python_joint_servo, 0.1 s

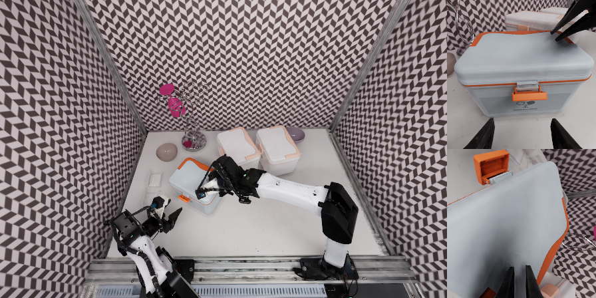R joints 57 108 87 -21 1 -69, 292 141 171, 41 61 -68, 64 33 69, 10. L joints 47 41 16 -38 71 62, 204 286 131, 79 -54 -29, -57 -82 0, 60. Camera -109 62 878, 63 2 -78, 0 -100 -3
right.servo_j([0.996, 1.893, 1.513, -0.360, 0.011, -1.211])
right.gripper.move(0.010)
left.servo_j([0.814, 0.720, 0.287, -0.661, 1.243, 1.080])
left.gripper.move(0.060)

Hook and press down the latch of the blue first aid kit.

right.servo_j([0.988, 1.914, 1.508, -0.391, -0.002, -1.172])
left.servo_j([0.594, 0.518, 0.154, -0.284, 1.059, 0.586])
left.gripper.move(0.061)
